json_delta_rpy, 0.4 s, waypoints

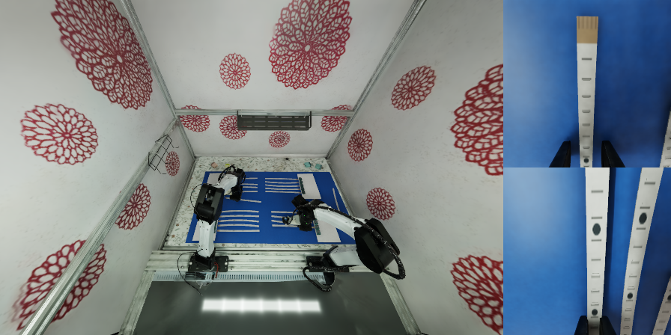R 184 -204 26, -1 -3 -100, 100 -7 -1, 8. L 369 181 15, 0 -1 -100, 99 -14 0, 23. Camera -94 83 881, 65 0 -76, 0 -100 0

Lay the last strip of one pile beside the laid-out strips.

{"right": {"position": {"x": 3.7, "y": 1.4, "z": -1.8}, "rotation": {"roll": 1.7, "pitch": -1.3, "yaw": 0.8}, "grip": 0.04}, "left": {"rotation": {"roll": 0.1, "pitch": 0.0, "yaw": 0.0}}}
